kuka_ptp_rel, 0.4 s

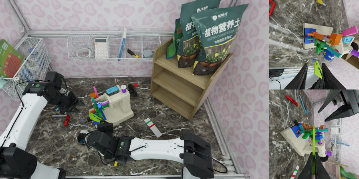R joints 77 96 69 -7 49 -51, 229 100 217, 86 35 -37, 42 -6 91, 6. L joints -4 86 89 -75 23 -44, 308 220 231, 26 -41 -88, 53 -70 48, 34. Camera -122 -55 879, 64 0 -77, -1 -100 -1

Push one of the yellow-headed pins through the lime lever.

R: PTP_REL {A1 -0.74, A2 2.15, A3 -0.68, A4 6.77, A5 -1.41, A6 8.69}
R: GRIP(0.0)
L: PTP_REL {A1 5.72, A2 5.21, A3 4.21, A4 3.70, A5 5.12, A6 13.40}
L: GRIP(33.7)
